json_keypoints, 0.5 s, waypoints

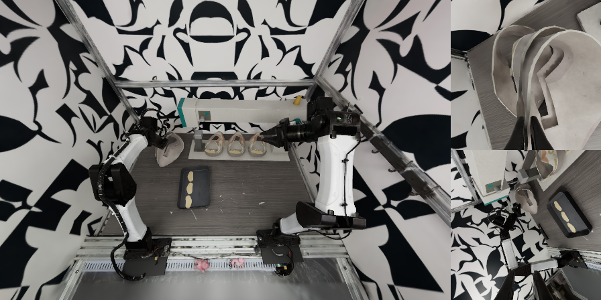R 286 -216 424, 43 74 -52, -52 -27 -81, 17. L 523 303 161, 56 8 -83, -39 -85 -34, 6. Camera -71 -41 802, 62 -5 -78, -7 -100 1
{"right": {"points": [234.7, -305.0, 486.1, 296.0, -211.2, 439.3, 276.8, -221.2, 408.9]}, "left": {"points": [456.1, 293.6, 260.2, 518.1, 292.2, 156.7, 528.0, 314.1, 165.5]}}

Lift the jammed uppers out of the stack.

{"right": {"points": [234.7, -305.0, 486.1, 295.9, -211.3, 439.0, 276.9, -221.2, 409.1]}, "left": {"points": [456.6, 293.6, 272.5, 525.8, 294.5, 174.0, 533.1, 311.6, 181.3]}}
